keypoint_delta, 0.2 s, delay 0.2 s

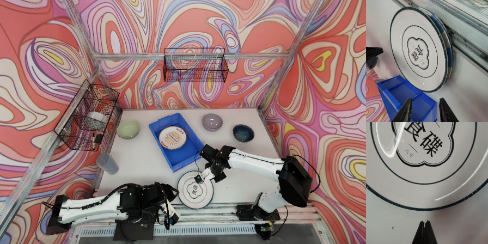R 147 815 287, -11 99 -5, -44 -1 90, 0. L -46 786 198, 59 74 32, -66 68 -33, 33. Camera 890, -1 77 64, 100 1 0

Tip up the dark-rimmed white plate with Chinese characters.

R500500500500499500500500500 L504503498497505494503499498
